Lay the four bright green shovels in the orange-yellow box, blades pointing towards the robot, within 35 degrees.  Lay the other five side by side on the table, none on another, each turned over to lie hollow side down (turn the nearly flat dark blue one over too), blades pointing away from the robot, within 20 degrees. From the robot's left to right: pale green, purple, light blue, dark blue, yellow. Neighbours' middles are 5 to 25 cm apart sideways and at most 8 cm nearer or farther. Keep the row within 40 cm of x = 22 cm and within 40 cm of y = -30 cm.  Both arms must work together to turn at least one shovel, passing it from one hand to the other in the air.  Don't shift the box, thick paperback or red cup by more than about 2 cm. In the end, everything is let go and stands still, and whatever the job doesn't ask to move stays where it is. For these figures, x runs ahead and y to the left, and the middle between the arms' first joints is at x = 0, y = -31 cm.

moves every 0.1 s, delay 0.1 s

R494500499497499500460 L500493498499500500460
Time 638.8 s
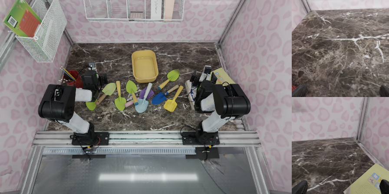C562 R587684389529509595596494472094 L418701399480547586598514515094

R488500498495498501460 L500487495498499500460
R478499496490497502470 L500472490496499500470
R470498495486496503490 L501459488496498500490
R473502495485498503495 L500459488495497500495
R473509494481499503500 L499467479490496501500
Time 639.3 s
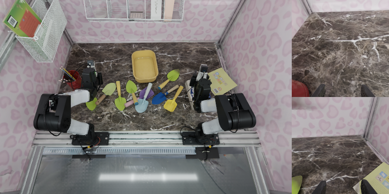C562 R579681389522515596598494479045 L419692397480548585598515514045

R472518491476499502500 L497479469484495501500
R474516490477499502500 L497484467483494502500
R472512489477499502500 L496493460481493502500
R470513487476500502500 L496504453479492502500
R474511488479500502500 L494511456480492502500
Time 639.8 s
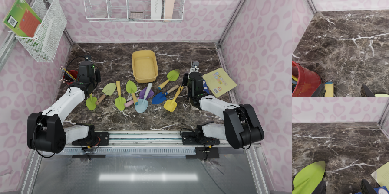C562 R565683388514537592599494488045 L420681388478559578597517515045

R477510487480500502500 L493517457482492502500
R479512486480501501500 L493520458483492502500
R475510487480500501500 L495522458484492502500
R469509487479498501500 L495523456483491503500
R467509486477498502500 L494525453482491503500
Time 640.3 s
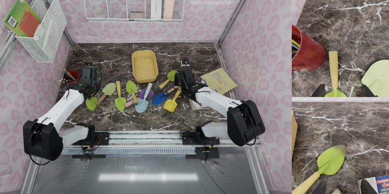C562 R552685386507558581600495494045 L420688373473574562596522515045

R472509487480498502500 L492522459485491503500
R469510485479497502500 L491515465488492503500
R467511482477497502500 L491509472491493503500
R470508485481497502500 L492504479493494503500
R468507484480497503500 L492501485496495503500
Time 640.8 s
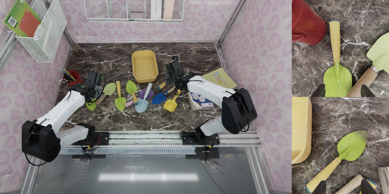C562 R538687384501575566600498501045 L420694361470583547595526516045

R467509482478496503500 L493499490498496503500
R470507485481497502500 L493498494499497503500
R467507483480496502500 L494497496500497503500
R466508480477495502500 L494497496500497503500
R470506483480496502500 L494497497500497503500
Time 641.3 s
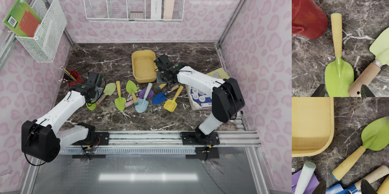C562 R524689382494588548600503506045 L420695359468584544595527517045

R468507481479496502500 L495497497500498502500
R467508478477495502500 L496497499
R471506481480496501500 L498497500
R469506480479495501500 L499498501
R468507477477495501500 L500498501
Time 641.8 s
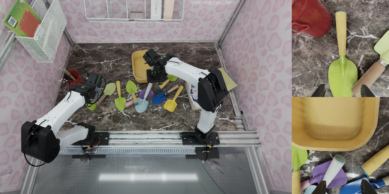C562 R510692381487595527599511511045 L419695358466583543594529518045

R471505480480495501500 L501498502
R469506477478495501500 L501498502
R471505475477495500500 L501498502
R473504477478495500500
R478505477480495500500
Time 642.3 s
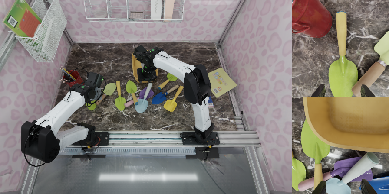C562 R495693379481598507597518514045 L419695358466583543594529518045

R484504475481496498500
R486502478483496498500
R488502480485496498500
R493503480486497498500
R496503481488497497500
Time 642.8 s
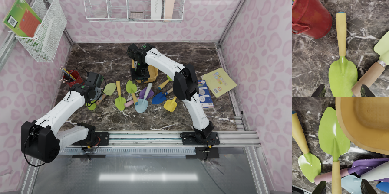C562 R486695377477597491596524515045 L419694358466583544594529518045

R497502482489497497500
R496502483490497498500
R495502483490496498500
R495503484490496498500
R498503485492497497500
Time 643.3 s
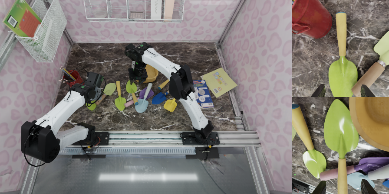C562 R483695376476596484596526514045 L419694358466583544594529518045

R502503485493497497500
R504502485494497496500
R503501487495497497500
R503501488495498497500
R503502488495498497500
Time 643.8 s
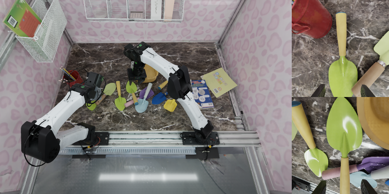C562 R482695375477595481596526514045 L419694358466583544594529518045

R502502490496498498500
R502502493497498499500
R501501497
hold
hold
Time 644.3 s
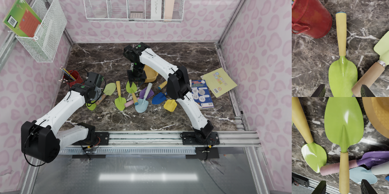C562 R482696372479595477596525515045 L419694358466583544594529518045

hold
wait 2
R502502492
R504505482499500499500
R505511470
R500505466501499503500
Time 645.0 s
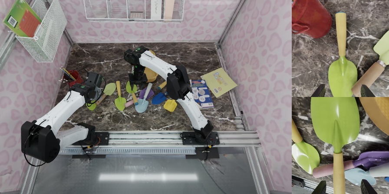C562 R485702368484595472597521515045 L419694358466583544594529518045

R495495475504500506500
R488500487506501507500
R486511495506503507500
R489515497504503505500
R491511497504503504500
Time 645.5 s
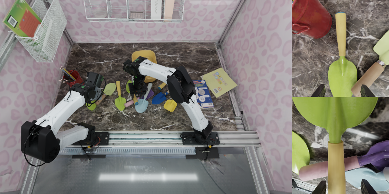C562 R485709357485594470596521518045 L419694358466583544594529518045

R490500501504502505500 L496509506501499501482
R494496502503502504500 L492518512501499501482
R496493502503502503500 L486530518501498501491
R497493501502502503500 L484538519501498501500
R498493501502502502500 L485538521
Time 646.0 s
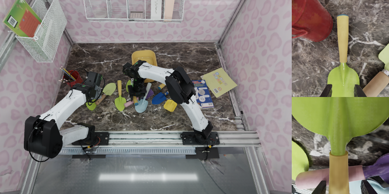C562 R483712357483594472596523518045 L416700362464583542593530521027

R499493500502502502500 L487536524504500500500
R499493500 L487535526505501500500
R500493500 L490528522505502500500
R499494500 L493521518504502499500
R499496500501500500460 L497510513505502499500
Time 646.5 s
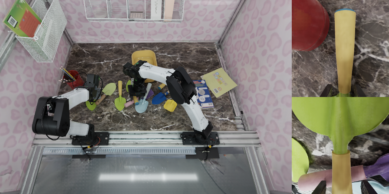C562 R482711357481594473596524516045 L410714369462583541592531523027

R500498500500500500460 L499505507503501500500
R501499500500500500477 L500504500
R501500500500500500479 L500505496
R501500500500500500479 L500506495
R501500500500500500479 L500506494
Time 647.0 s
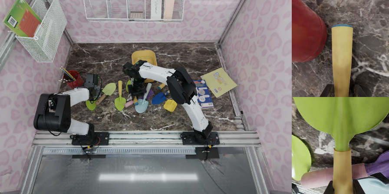C562 R482711357480595474596524516023 L410715373463581545593529523027

R501495500 L500506494
R501490500 L500505495
R498481503501499502490 L500504496
R495474505502499503490 L500504496
R486473514505497510490 L499504495498500500473
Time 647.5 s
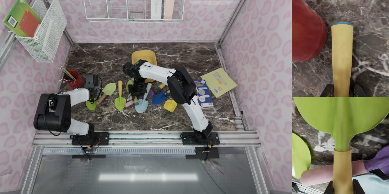C562 R482709357481594474596524516023 L410715373463581546593529523027

R480477520507495515490 L499504495498500500473
R476485524509492520490 L500503496498500500482
R471489529511490524490 L500503496498501500482
R472490531514490526490 L500502496498502500482
R474489529515489526490 L500502497498503500490
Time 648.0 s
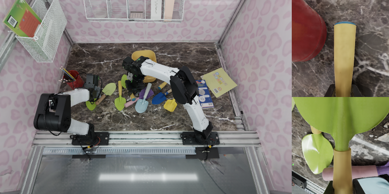C562 R476704363467592480589538524023 L409716372463581546593529523019

R476487526517488527490 L501501497499506499490
R475484526518488528490 L501500498499509499490
R479482523520487527490 L501499498499511499490
R480480523521487527490 L501498499498513499490
R484478521523487527490 L502494500499513499490
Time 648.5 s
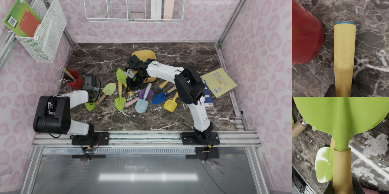C562 R472702369446583489574553541023 L409716372467581548594530515019

R486476519524488527490 L502489501499512499490
R490474516525488527490 L503475503502509499490
R492472515526488527490 L503460506505507498490
R494472512525488525490 L508448514510504498490
R495472511525489523490 L512442520513502497490
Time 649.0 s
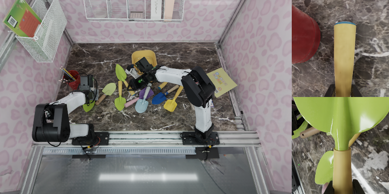C562 R473699371428570498555558560023 L410711370473583549596529503019

R495473509523490520490 L515447520513501497490
R498475506522491519490 L521455521512500497490
R500476505522491518490 L525458523511498497490
R503477503522492517490 L527457527512497497490
R499478505518493514490 L518463524511496497490
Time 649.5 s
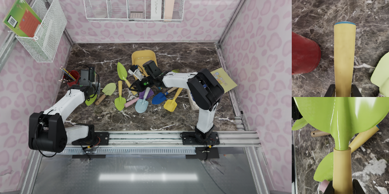C562 R476695370418557504540552575023 L419698376479578559597526501019

R501477503518494514490 L517466524511494497490
R503478501519493514490 L521467525510494497490
R508480497520493515490 L527463530511495497490
R504481501518494513490 L521465527511495497490
R505480500519494513490 L520466527510494497490
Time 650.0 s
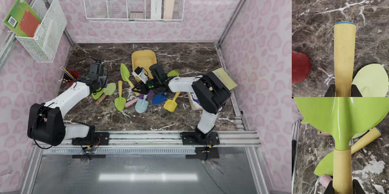C562 R480693367412547507531544584023 L430690383480575563597524502019

R507479498520494514490 L523468527509494496490
R512480494521494514490 L530467531509494496490
R507480497519494512490 L524470525509495496490
R507479496520494512490 L523473525508494495490
R510480494521494513490 L525476526506494495490
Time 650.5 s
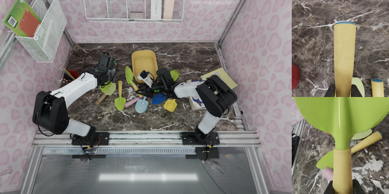C562 R485690363408538509523533592023 L441685390481573565598522504019

R516483489522494513490 L532475532506494495490
R511483493519495511490 L526477526506495496490
R509481493519495511490 L525481524505495496490
R510480492521495511490 L525484524504494496490
R516484488521495511490 L532486530503494496490
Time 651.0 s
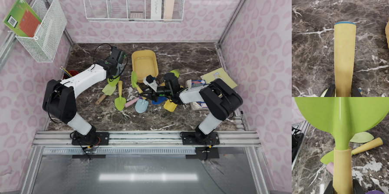C562 R490688358405529510516520597023 L452683398482574565598519506019

R512486492518496510490 L526486524504495497490
R507485495516496509490 L525490522502495497490
R504485497514497508490 L525493523501495498490
R505487496513497507490 L532495529501495498490
R505488498511498506490 L525495522501496498490
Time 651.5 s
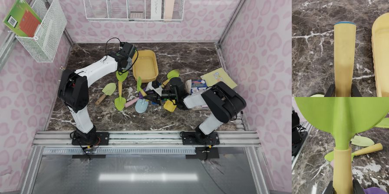C562 R495687353403521510512508599023 L464685407481576562598518508019

R502489501509498505490 L523499518500496498490
R500490502508499504490 L523501519500495498490
R500492503507499504490 L530505525499496498490
R500493503506499503490 L523504519500496499490
R500493503506499503490 L520505515499497499490
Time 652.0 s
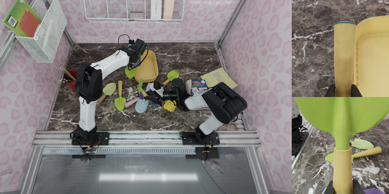C562 R496685352402518510511504599023 L476690415481579558598518508019

R500496502504499502490 L516503513500497499490
R499498501 L517501516501497498490
L516503514500497498490
R499502501 L514502511500497499490
R500503501 L512499509501497499490
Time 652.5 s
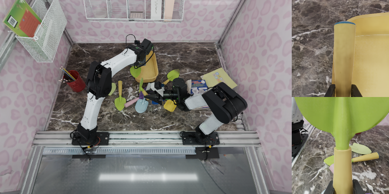C562 R496683352402515510510499600023 L482696419479581554598519509019

R500503501 L510497507
R500502501 L509496506501498498490
L508496508502498498490
L508497508502498498490
L508498508
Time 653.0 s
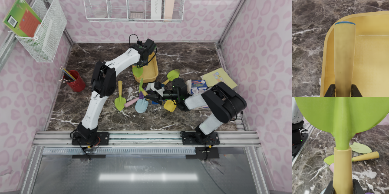C562 R496684352402515510510499600023 L485699421478582552598520510019

L508497507
L507494506502498498490
L505492504502499498490
L504491504502499498490
L504492504502499498490
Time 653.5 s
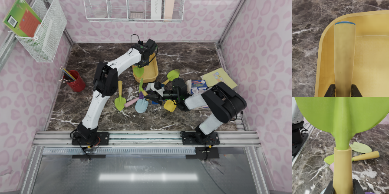C562 R496684352402516510510500600023 L486700422478583552597520510019

L504492504502499498490
L504493504503499498490
L503496502
hold
hold
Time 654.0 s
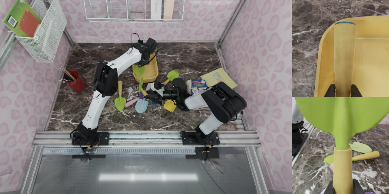C562 R496684353402516510510500600023 L487698422479582553598519511019

hold
L500499502
L500499502
hold
hold
hold
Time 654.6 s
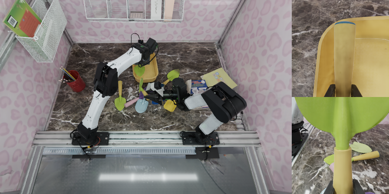C562 R496684353402516510510500600023 L488698422479582553598518511019

hold
hold
L499510501496499502490
L501520502493499504490
L501534501492499504490
L498545496490500505490
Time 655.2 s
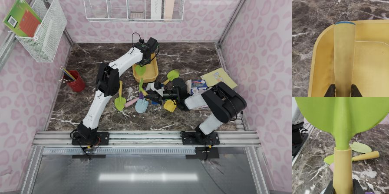C562 R496684353402516510510500600023 L489700425479582553598518511019

L495541492492500504490
L496533493494500502490
L498521494497500501490
L500511498
L501507499
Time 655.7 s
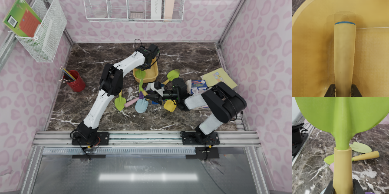C562 R496684353402516510510500600023 L488712423474584547597524510019

L500505498
L499505497
L499506497
L498506497498500500514
L499504498498500500513
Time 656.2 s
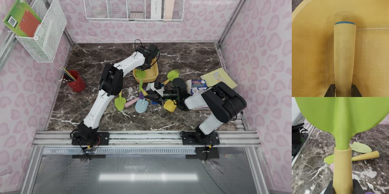C562 R496684353402516510510500600023 L489713423475584548597523510019

L500504498498500500511
L501502498
L501501498
hold
L501493499
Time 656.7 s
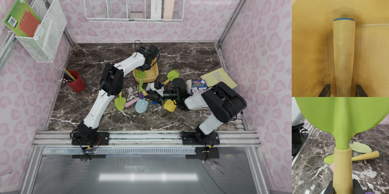C562 R496684353402516510510500600023 L488714423475585546597524510030

L502487498
L503473496502500498500
L503462493504500497500
L503459493504500497500
R498496503502500501490 L503445491506499493500
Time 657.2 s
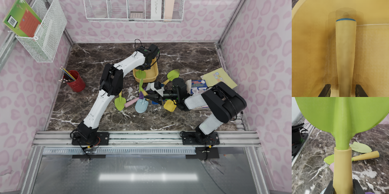C562 R496684353402516510510500600023 L488712422474585546597524510030

R496492507504500502490 L502436490508498489500
R496491508504500502490 L500439491508498489500
R493483517509500504490 L498442488507496483500
R490475525513500505490 L497448486505495478500
R486468534519499508490 L495453482503494474500
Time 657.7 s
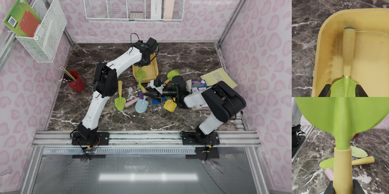C562 R494680357401513511511495599023 L489696417483586549598512513030

R485466537522498509490 L494451485503493471500
R484472535522498509490 L494452488503492470500
R483475532521497508490 L496456489503493471500
R486479523518497507490 L500464490503495476500
R483479522517498506490 L500467489502496476521
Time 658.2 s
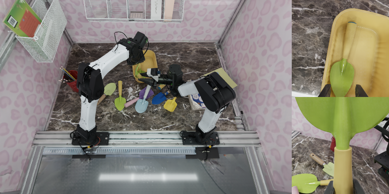C562 R488668373401499512512472595023 L485684410504589546596484523030

R480480522517498506490 L499466488501497475521
R482485519514499505490 L498468489501497478511
R485490515510500504490 L497463488501497476500
R487494510508500503490 L497462485501497474500
R490496505505499502490 L495463481498497471500
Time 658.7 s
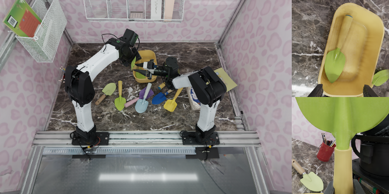C562 R483660382401490510514456589023 L483677405522588542588463531051

R493500502503499501490 L494461480497497470500
R495503498 L496461480496497469500
R496504498 L497463478495498470500
R496505498 L498465476493499470500
R496505498 L498466476492499471500
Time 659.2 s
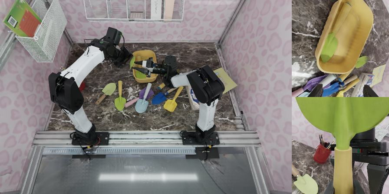C562 R481658383401489510514452587023 L477669397546582535569442543051

R496504498 L498467474490500471500
R498502498 L498467473489500472500
L499468470487500473500
L499470468485501474500
L499471466483501475500
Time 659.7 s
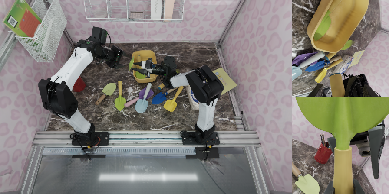C562 R480659383401489509513452587023 L474661391567569526547433558051

L499472466482501476500
L500472466482500477500
L501473467483501479500
L501475471487501482500
L501477475489501484500
